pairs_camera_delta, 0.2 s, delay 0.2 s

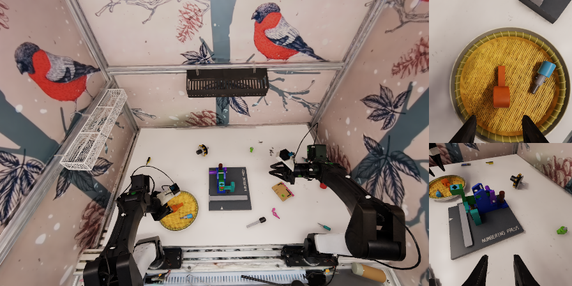R 255 118 813, -81 7 58, 37 -72 59, 25. L -204 279 812, 35 36 86, 60 62 -50, 49. Camera 883, -1 -64 -77

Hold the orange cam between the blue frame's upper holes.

R: position x=+16 y=+14 z=-13 rotation rx=-1.0 ry=+3.6 rz=+0.3 grip=+1 | L: rotation rx=+0.1 ry=+0.0 rz=+0.0 grip=+1
